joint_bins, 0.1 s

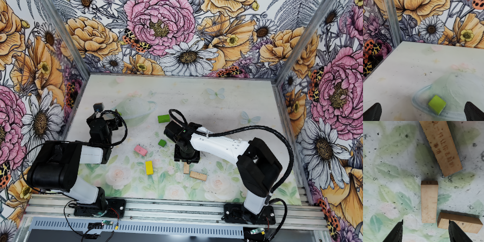R joints 52 104 74 -58 0 54, 204 -40 68, 2 2 -100, -3 -100 -3, 53. L joints -1 91 20 56 -17 -2, 391 341 121, 93 27 -24, 26 -96 -4, 93. Camera -106 -24 897, 52 1 -85, 4 -100 1

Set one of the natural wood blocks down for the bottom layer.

129 128 128 128 129 129 146 128 128 128 128 128 128 255
